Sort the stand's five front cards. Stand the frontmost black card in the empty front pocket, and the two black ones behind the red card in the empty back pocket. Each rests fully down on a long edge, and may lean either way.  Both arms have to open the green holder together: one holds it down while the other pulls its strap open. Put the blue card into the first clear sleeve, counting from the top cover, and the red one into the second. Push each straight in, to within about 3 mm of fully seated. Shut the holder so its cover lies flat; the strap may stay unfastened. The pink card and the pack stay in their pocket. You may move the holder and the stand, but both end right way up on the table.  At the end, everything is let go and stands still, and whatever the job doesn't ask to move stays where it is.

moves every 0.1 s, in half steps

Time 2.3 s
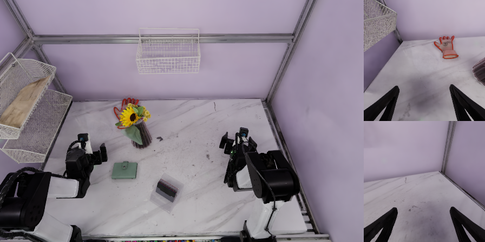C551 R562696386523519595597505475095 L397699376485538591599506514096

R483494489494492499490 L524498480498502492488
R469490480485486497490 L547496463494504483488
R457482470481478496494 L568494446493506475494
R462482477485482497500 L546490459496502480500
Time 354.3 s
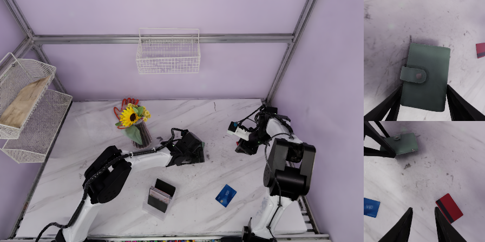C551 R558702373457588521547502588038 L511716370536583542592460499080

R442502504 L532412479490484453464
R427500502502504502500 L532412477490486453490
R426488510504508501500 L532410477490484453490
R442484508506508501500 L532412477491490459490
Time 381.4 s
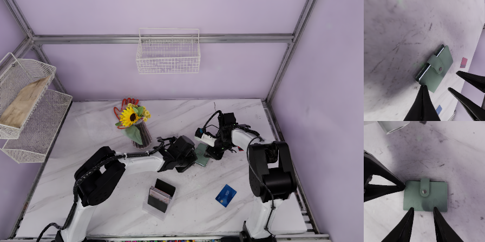C551 R524710372454587519545504589033 L510716365548579539571439535000

R473506518 L517480521500488469500
R478506521 L516478519500488469500
R480508519 L516480517500488471500
R479510517 L514482517498490474500
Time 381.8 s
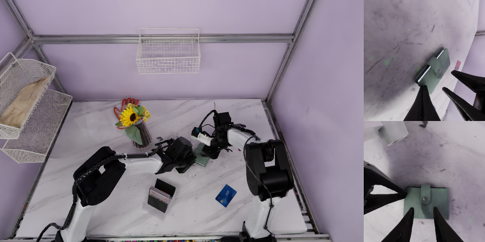C551 R520711373454587520546504589033 L511716366552575542563434540000

R479510517 L514482517499490476500
R485506516 L512484516500494480500
R485508516 L509486514500494480500
R485508516 L509488514499492478500
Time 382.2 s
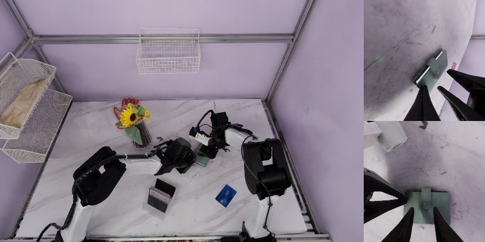C551 R518712374454587520546504589033 L511716366555572543557430544000

R487508515 L509488512500494482500
R490506512 L509486512501496484500
R494504511 L509486512501500487500
R496502509 L507488513502500489500
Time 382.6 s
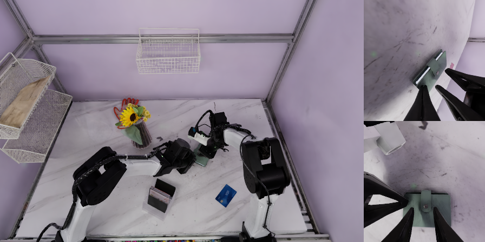C551 R518712374454587520546504588033 L512716367556570544553428546000

R496502509 L506488511502502491500
R496502509 L506488511502502491500
R496502509 L504490509501502494500
R497502505 L503494505
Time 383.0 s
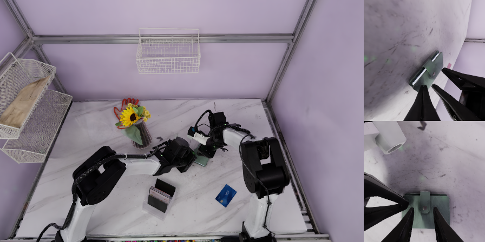C551 R517713375455587521547503588033 L512715368558568545550427545000

L504498501
L504498499
hold
hold
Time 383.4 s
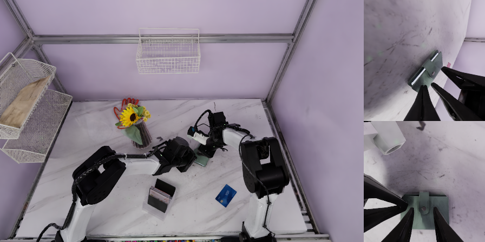C551 R517713376455587522547502588033 L512715368559567544550426545000

hold
R502510498 L500506502502502500500
R503516497500502502500 L500510502503504497500
R503522497 L500514502503506497500
R505524493 L498518500504506499500
R506528489 L496526501502506502500
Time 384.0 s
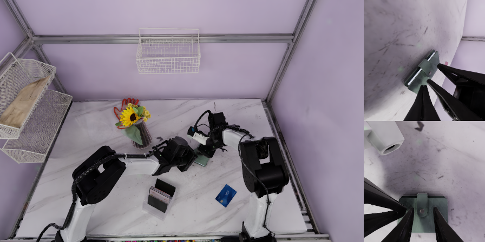C551 R517714377455586524547501588033 L513713369562564545548424543000

R508528488 L496532499
R508526488 L493536497
R508524488 L491540496497502507500
R506522489 L491544496497502507500
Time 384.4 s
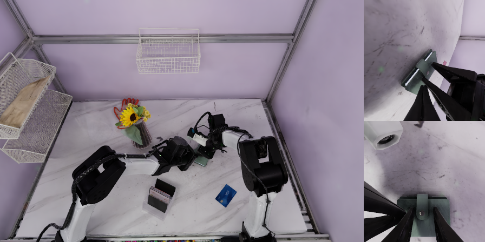C551 R517716377455586524547501588033 L514712369564563545547422542000

R506518489 L491544496497502507500
R505516487 L491544496497502507500
R505514487 L489546494496502509500
R507514486 L489546494496502509500
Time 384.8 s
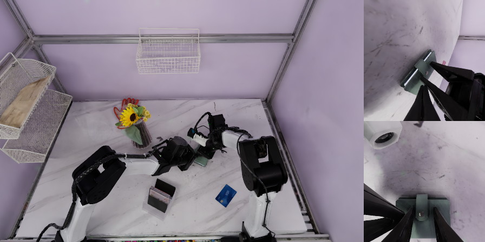C551 R517716377455586524547500588033 L514713369564562545547422541000

R507514486 L489546494496502509500
R505514487 L490540494496502509500
R503512485 L493524495497502505500
R503512487 L495514497
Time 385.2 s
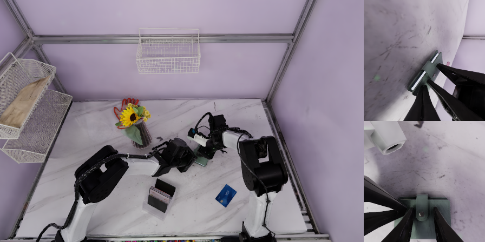C551 R517716377454585524547501588033 L513716369563564544549423541000

R505512487495502497500 L495514497
R507512486495502497500 L495512497
R507512486495502497500 L495512497
R508512488495502497500 L495512495
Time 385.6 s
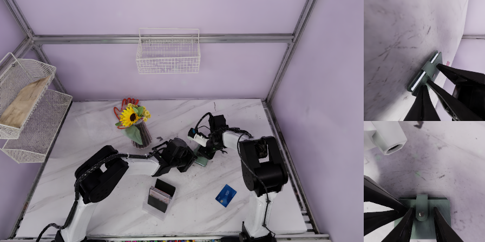C551 R517716377454585524548501588033 L513716369564564544549423541000

R508512488495502495500 L495512497
R508512488495502495500 L495512497
R508512488495502495500 L495512497
R508512488495502495500 L495510497
R508512488495502495500 L495510497
R508512488495502495500 L495510497
R508512488495502495500 L495510497
R508512488495502495500 L495510497
R508512488495502495500 L495510497
R508512488495502495500 L495510497
R508512488495502495500 L497510497
R508512488495502495500 L495510497
R508512488495502495500 L497510497
R508510488495502495480 L497510497
R508508488495502495480 L495510497
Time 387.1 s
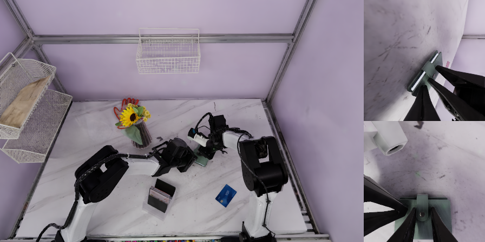C551 R517716377453585524548502588023 L513716369564564544549423541000

R508508488495502495489 L495508497
R508508488495500495493 L495510497
R508508488495500495493 L495510497
R508508488495502495493 L497508497
R508508490495502495490 L495508497
R508508488495500495490 L495508497
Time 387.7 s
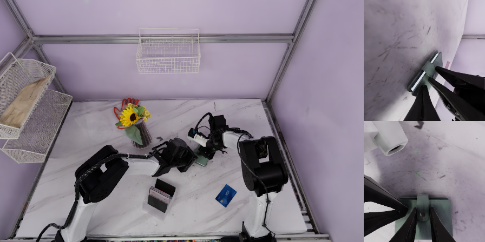C551 R517716377453585524548502588021 L513716369564563544549423541000

R506508490 L497508497
R507506492 L497508497
R507506492 L495510497
R507506492 L495508497
R507506492 L495508497
R507506492 L497508497
R507506492 L495508497
R507506492 L495508497
R507506492 L495508497
R507506492 L497508497
R507506492 L497508497
R505500493 L495508497
R503492495 L495508497
R501486496 L497508497
R499480496 L497508497
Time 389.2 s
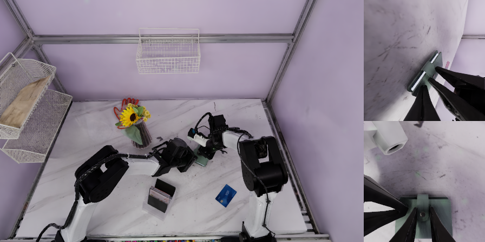C551 R517716376454586524548502588021 L513716369564563544549423541000

R496474499 L495508497
R492468500 L495508497
R492470500 L495510497
R490470502 L495508497
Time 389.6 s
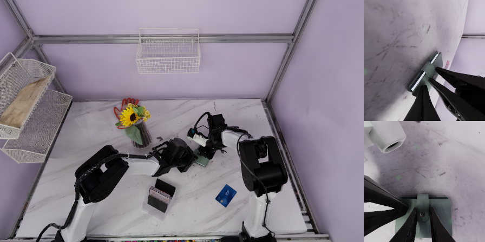C551 R518716376457588523549501587020 L514716369564563543549423541000

R488470503502498508490 L493508497
R488470503502498508490 L494508499
R488470503502498508490 L496506499
R488470503502498508504 L496506499
R489470504504498507490 L494506499
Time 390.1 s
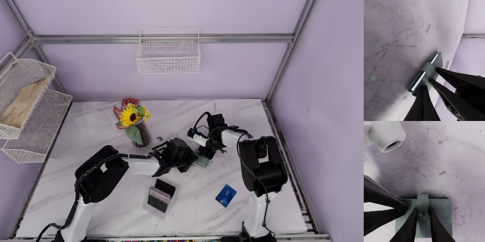C551 R518716376459588522549501587020 L514716369565563543549423541000

R489472504504498507493 L494508499
R487472507504498509493 L492508502
R487472507504500509493 L492508502
R486474509506500511490 L491508504499496504500
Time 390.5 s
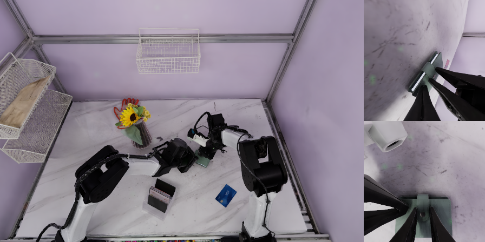C551 R518716375459589521549502587020 L514716368565563542549423540000

R484474510506498511490 L491508504499496504500
R484474512506498511490 L489508504501494504500
R484476512506498511490 L489508506501494506500
R484484512506498509490 L487508507499494506500
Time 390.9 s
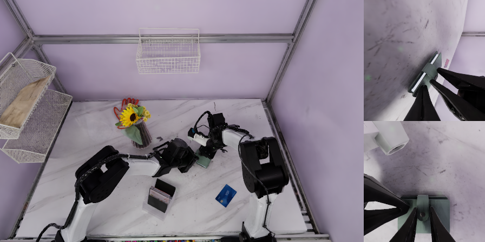C551 R519715375459589521549502587020 L515716368566562542548422540000

R484486512506498509490 L485510507499494506500
R484486512506498509490 L487510507499494506500
R484486512506498509490 L487510507499494506500
R486488509504498509490 L487510507499494506500
R486488509504498509490 L485510507499494506500
R485488507504498507490 L487510507499494506500
R485490507504498507490 L485510505499494506500
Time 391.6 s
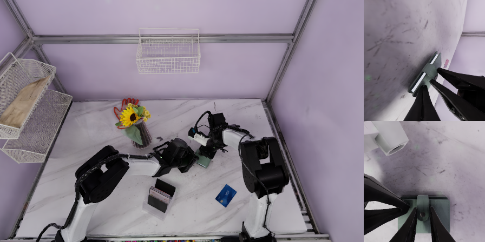C551 R519714375459589521550502587020 L515716368566562542548422540000

R485490507504498507490 L487510505499494506500
R487490507504498507490 L487512505499494506500
R487490507503496505490 L487512505497494507500
R487490505503496505490 L486512503497496507500
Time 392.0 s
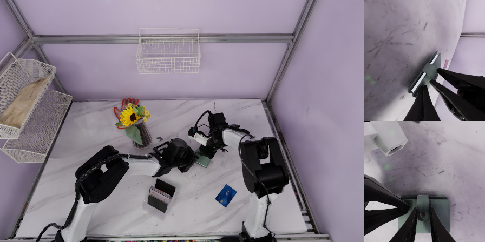C551 R519714376458588522550502586020 L515715369565562544548422540000

R487492505503496505490 L486512503497496507500
R488494503503496505490 L487514499495496507500
R488496503503496503490 L487514499495496507500
R490496500503496503490 L487514499495496507500
R490496500503496503490 L487514499495496507500
R490496500 L487514499495496507500
R490496500 L487514499495496507500
R490496500 L487514499495498507500
R492496500 L487514499495498507500
R492496500 L487514499495498505500
R492496500 L489516496495498505500
